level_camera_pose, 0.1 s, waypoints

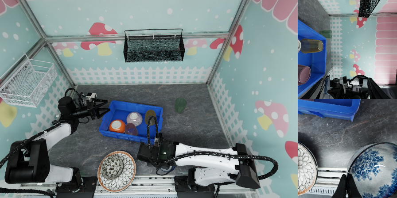R 31 748 222, -10 95 29, 99 11 -1, 4. L -236 624 460, 94 5 34, 6 -100 -2, 68. Camera 880, -1 77 63, 100 1 0
R508687305490595529599511499004 L441656365594505534506400498068

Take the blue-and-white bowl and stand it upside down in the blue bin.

R510677308478594526597523498000 L441656365594505533506400498068
